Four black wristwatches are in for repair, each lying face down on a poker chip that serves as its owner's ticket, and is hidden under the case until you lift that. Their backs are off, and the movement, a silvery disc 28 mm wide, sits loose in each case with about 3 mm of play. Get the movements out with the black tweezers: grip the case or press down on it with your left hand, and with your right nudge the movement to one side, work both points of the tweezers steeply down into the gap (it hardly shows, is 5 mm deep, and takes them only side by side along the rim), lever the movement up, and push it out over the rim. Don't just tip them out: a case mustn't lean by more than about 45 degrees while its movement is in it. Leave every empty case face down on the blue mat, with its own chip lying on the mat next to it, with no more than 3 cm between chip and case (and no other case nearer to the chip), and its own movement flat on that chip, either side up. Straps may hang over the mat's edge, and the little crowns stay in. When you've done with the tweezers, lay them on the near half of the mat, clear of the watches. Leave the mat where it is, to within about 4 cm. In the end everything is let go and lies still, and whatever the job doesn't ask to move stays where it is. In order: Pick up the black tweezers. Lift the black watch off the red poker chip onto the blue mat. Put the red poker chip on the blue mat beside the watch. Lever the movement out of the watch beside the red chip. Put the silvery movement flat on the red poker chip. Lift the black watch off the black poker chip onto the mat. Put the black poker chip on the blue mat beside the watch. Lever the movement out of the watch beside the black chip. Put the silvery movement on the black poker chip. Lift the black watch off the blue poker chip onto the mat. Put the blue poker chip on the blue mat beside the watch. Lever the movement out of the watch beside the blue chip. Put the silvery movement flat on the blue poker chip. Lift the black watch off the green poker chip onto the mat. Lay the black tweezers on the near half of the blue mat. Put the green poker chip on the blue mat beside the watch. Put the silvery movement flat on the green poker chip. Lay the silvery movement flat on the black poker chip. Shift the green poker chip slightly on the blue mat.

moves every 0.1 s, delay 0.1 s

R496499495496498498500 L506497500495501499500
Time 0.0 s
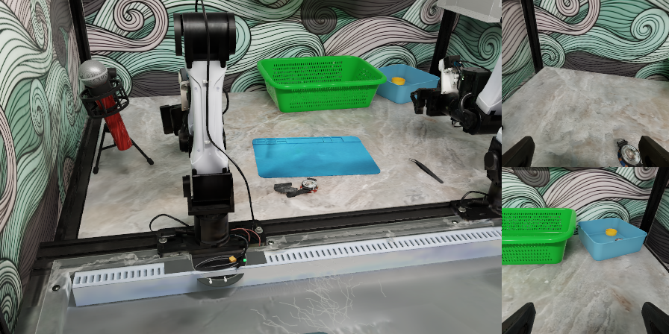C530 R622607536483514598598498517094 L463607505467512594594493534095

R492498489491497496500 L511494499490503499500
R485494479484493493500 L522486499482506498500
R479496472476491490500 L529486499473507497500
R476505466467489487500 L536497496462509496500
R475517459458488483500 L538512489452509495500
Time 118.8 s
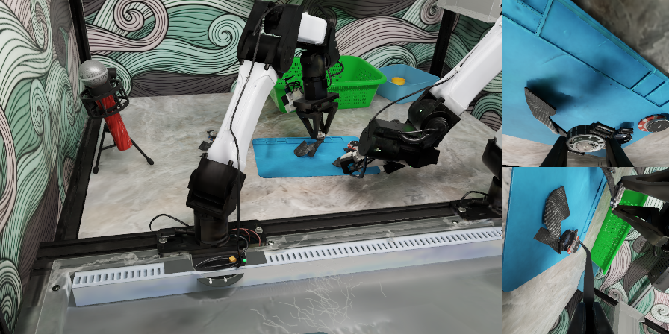C530 R572616484489540591459415533008 L547624505515598485577497564036

R468497515491497491493 L498510494497501503500
R480500506494496494493 L498510495497501503500
R492502499496496495493 L498510495497501503500
R495502498497497497493 L499509496497501503500
R496501498498498498493 L499509496497500503500
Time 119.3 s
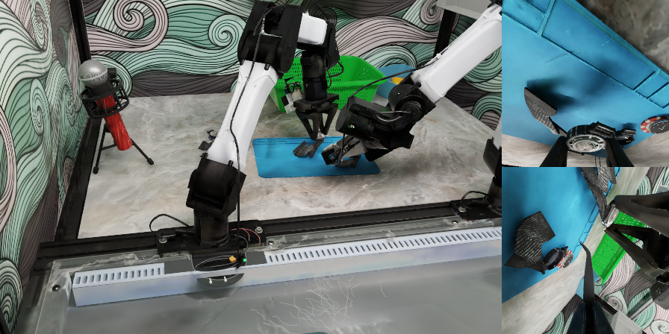C530 R565616488491547588453420538008 L546625504514598484577499564036

R495500499 L499506497498500502500
R496499499
R496499500
R497499500
L500498500
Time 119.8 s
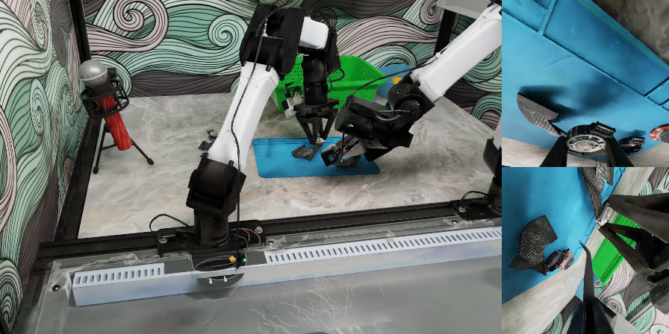C530 R564616488491548587451422538008 L546627503512598482578502563036

L500498501
L500498501
L500498501
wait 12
L501501500
L501505500
L501509500
L501512500
L501513501
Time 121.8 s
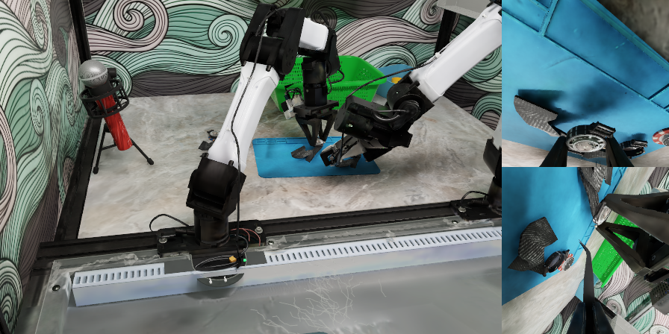C530 R564616488491548587451422538008 L546629503512598482577502563036

L502513502
L502514502
L502515502
L502517501
L502517501
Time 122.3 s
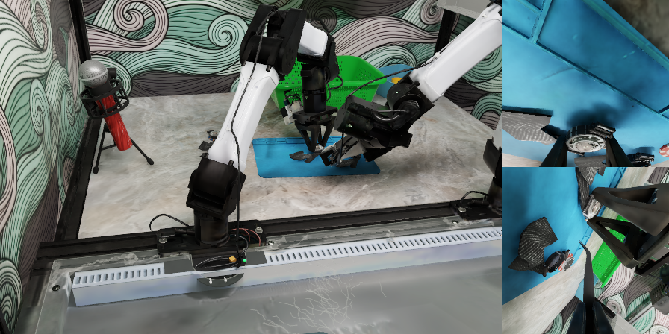C530 R564616488491548587451422538008 L546633502512598482577502564036

L502516501
L501514501
L501515500
L501515500
L501515500
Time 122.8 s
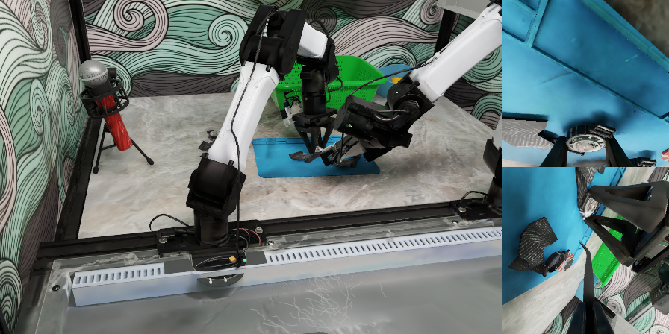C530 R564616488491548587451422538008 L546634503513598483577501564036

L501515500
L501515500
L501515500
L501515500
L501515500
L501515500
L501514500
L501514500
L501514500
L501514500
L501514500
L501514500
L501515500
R494500504 L501514500
R488501508 L501514500
R482502510 L501514500
R480502512 L501515500
R484503510 L501514500
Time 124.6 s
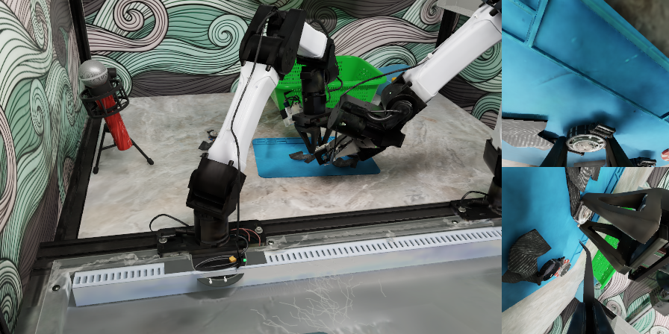C530 R560616490491548587452421538008 L546634503513598483577501564036

R487503508 L501514500
R490504506 L501514500
R490504506 L501515500
R492505504498497500493 L501515500
R494507502498497500493 L501515500
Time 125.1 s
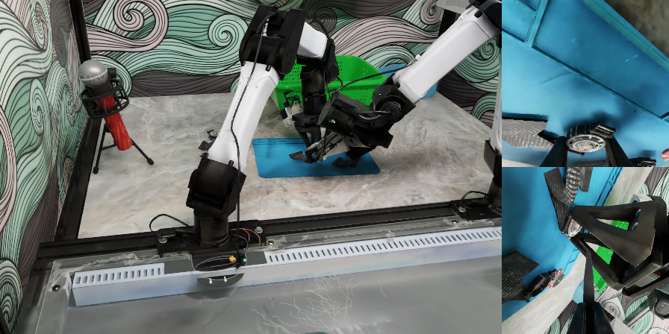C530 R557617493491547588452421538008 L546634503513598483577501564036

R496507500498497499493 L501514500
R499508498498498498493 L501514500
R501508498498498498493 L501514500
R502507498498498498493 L501514500
R501506499 L501514500
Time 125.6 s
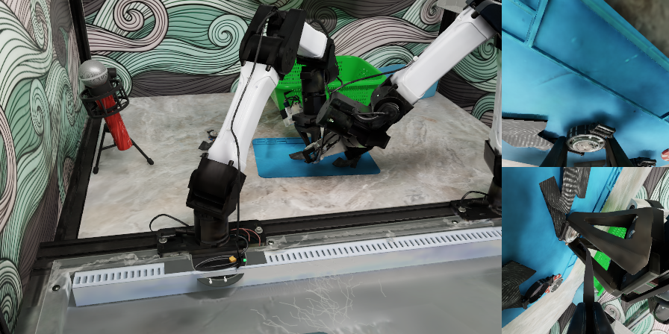C530 R555618494490547588453420538008 L546634503513598483577501564036

R502506498498498498493 L501514500
R502507498498498498493 L501514500
R502507498498498498493 L501514500
R502506499499499498493 L501514500
R502505499 L501515500
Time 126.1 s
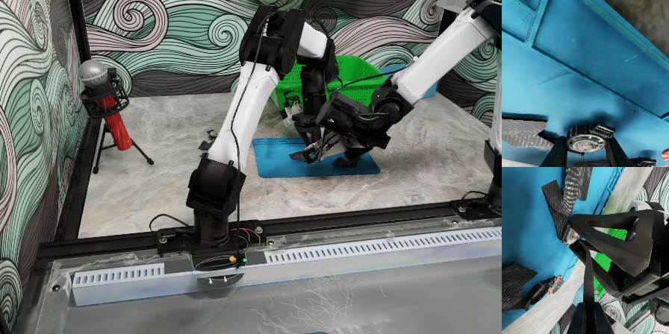C530 R555619493490548587452421538008 L546634503513598483577501564036

R501503500 L501515500
R501502500 L501515500
L501514500
L501514500
L501514500
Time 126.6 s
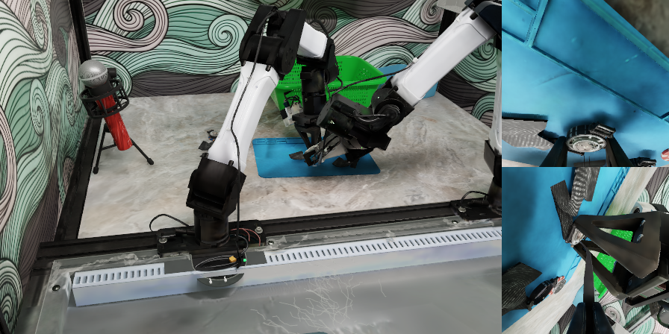C530 R556619493490548587451421538008 L546634503513598483577501564036

R501500500 L501514500
R502500500 L501514500
R502499500 L501514500
R502499500 L501514500
R502499499 L501515500
R502500498 L501514500
R502500498 L501514500
R501500498 L501514500
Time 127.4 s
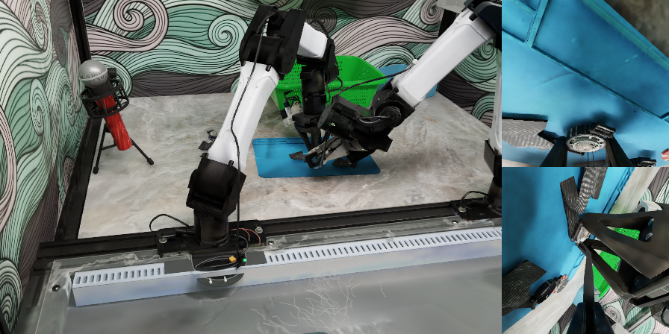C530 R557620493490548587451422538008 L546634503513598483577501564036

R503500498 L501515500
R503501497 L501515500
R503501497 L501515500
R503501498 L501515500
R503501498 L501514500
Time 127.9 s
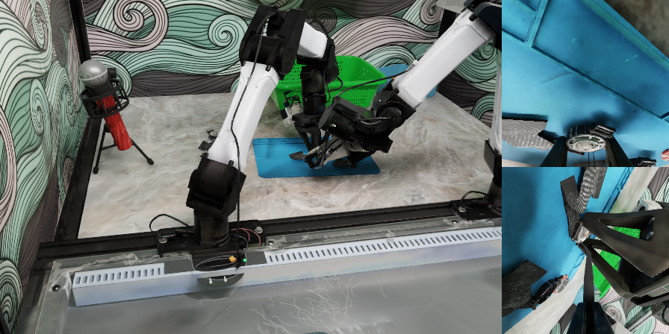C530 R557620493490548587451421538008 L546634503513598483577501564036

R502501498 L501514500
R502500498 L501514500
R502500498 L501514500
R502500499 L501514500
R502500499 L501514500
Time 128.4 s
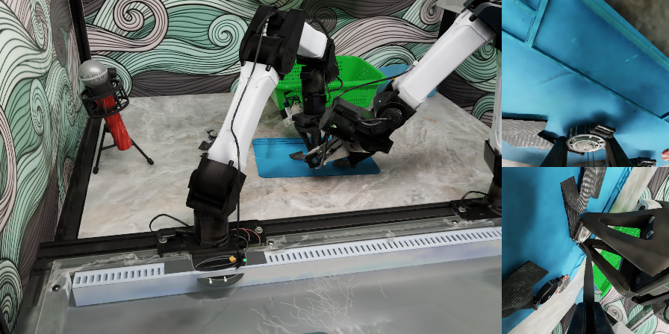C530 R557621493490548587453421538008 L546634503513598483577501564036

R502500499 L501514500
L501514500
L501514500
L501514500
L501514500
R501500500 L501514500
R501501501 L501514500
L501514500
R501502501 L501515500
R501502501 L501515500
R501502501 L501515500
R500502502 L501514500
R500503502 L501514500
R499503502 L501514500
R498503502 L501514500
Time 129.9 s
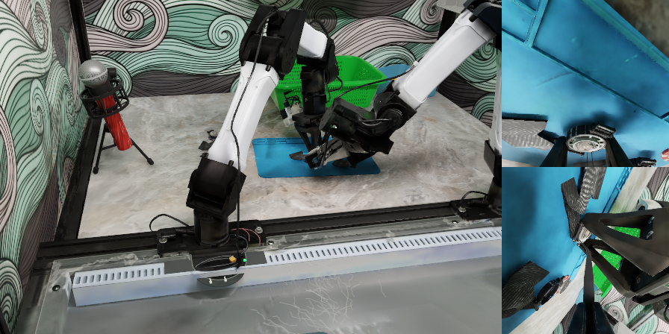C530 R557621492490548587453420538008 L546634503513598483577501564036

R498503502 L501515500
R498503502 L501514500
R498503502 L501514500
R498504502 L501514500
R498504501 L501515500
R498503501 L501515500
R498503501 L501514500
R498503501 L501514500
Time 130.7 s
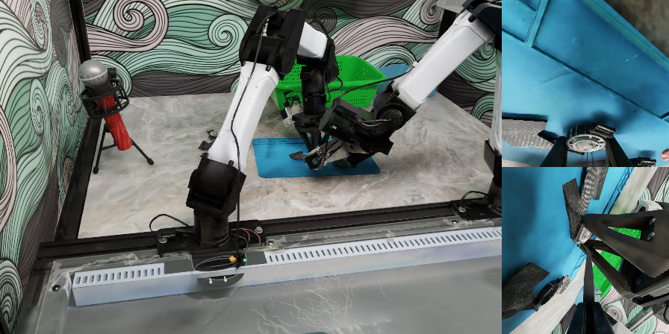C530 R557621493490548587452421538008 L546634503513598483577501564036

R499502501 L501514500
L501514500
L501514500
L501514500
R501502499502500503493 L501515500
R502504498505499507493 L501515500
R504506497508500510493 L501514500
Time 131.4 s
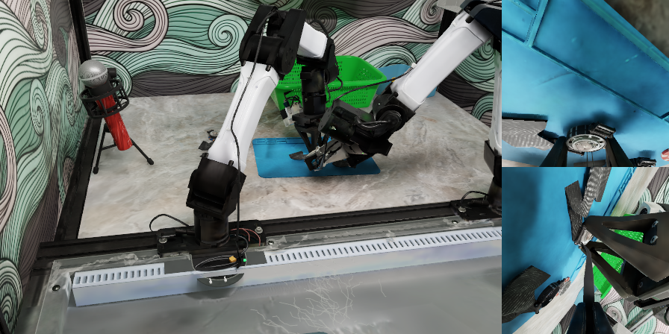C530 R557622493489546588453419536008 L546634503513598483577501564036

R505507497509500512493 L501514500
R503506497509500511493 L501514500
R503505498508500511493 L501514500
R502505498508500510493 L501514500
R502505497508500510493 L501514500
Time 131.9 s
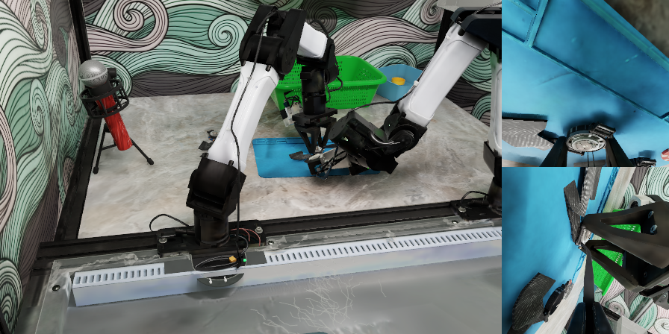C530 R558624492483535592465410527008 L546634503513598483577501564036

R501503499506500507493 L501514500
R500501500503500504493 L501514500
R498499501 L501514500
R497499502 L501514500
R496498502 L501514500
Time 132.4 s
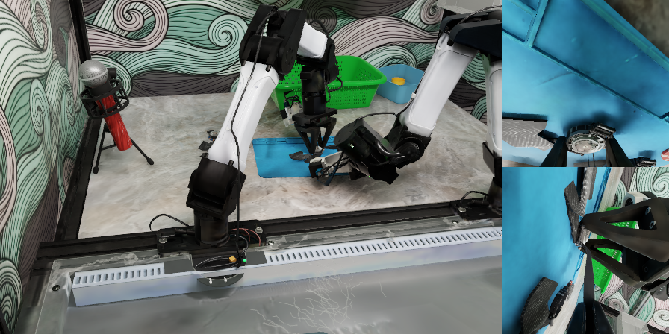C530 R559625492482530594468408523008 L546634503513598483577501564036

R495498503 L501515500
R495498504 L501515500
R494497504 L501515500
R494497503500500503493 L501514500
R495498503500500503493 L501514500
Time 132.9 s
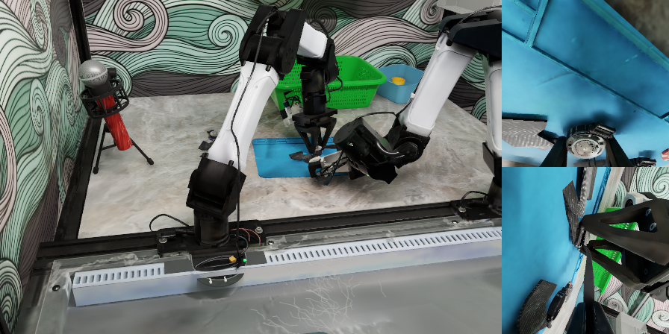C530 R558625492482530594468408523008 L546634503513598483577501564036

R495498502500500503493 L501514500
R495498502500500503493 L501514500
R496498501500500503493 L501514500
R496498501500500503493 L501514500
R497498500 L501514500
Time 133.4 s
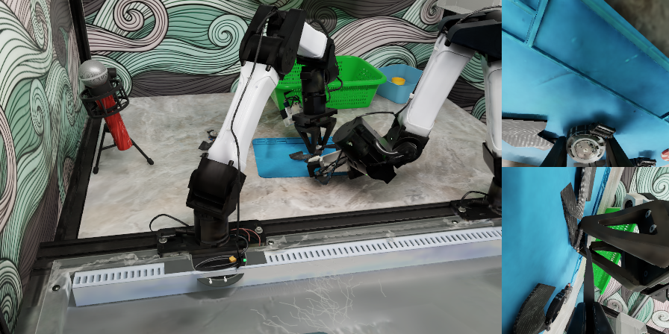C530 R558625493482530594468408523008 L546634503513598483577501564036

R497497500 L501514500
R497497500 L501514500
R498497500 L501514500
R498498500 L501514500
R499498500 L501514500
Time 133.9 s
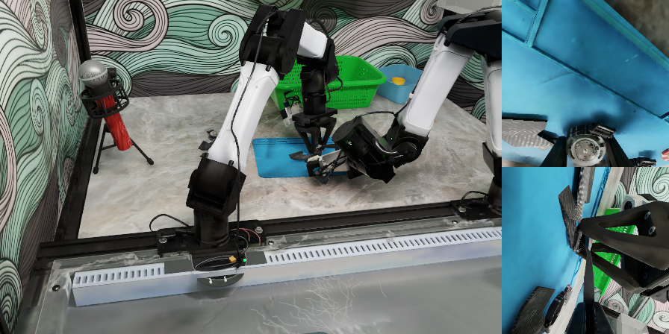C530 R557625493481530594469408523008 L546634503513598483577501564036

R499498500 L501514500
R499498500 L501514500
R500498500 L501514500
R500498500 L501514500
R500498500 L501514500
R500498500 L501514500
R500498500 L501514500
L501514500
R500498501 L501514500
R499498501 L501514500
R498498501 L501515500
R497499502 L501515500
R498500502 L501515500
